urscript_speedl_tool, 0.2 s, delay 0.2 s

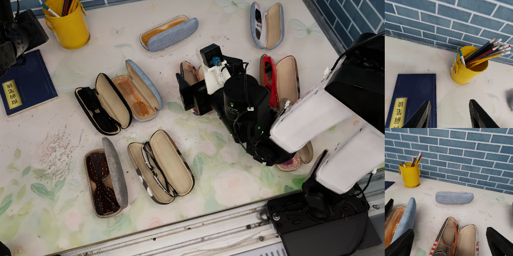R 12 551 474, -45 12 88, 88 -11 46, 89. L -374 516 560, -22 53 82, 90 -21 37, 47. Camera 694, -1 86 51, 100 1 0

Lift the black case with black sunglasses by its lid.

speedl(in_tool([0.011, -0.082, -0.031, 0.17, 0.05, 0.02]), a=5) # right
rq_move(0) # right
speedl(in_tool([-0.023, 0.068, 0.006, -0.01, -0.27, -0.05]), a=5) # left
rq_move(123) # left
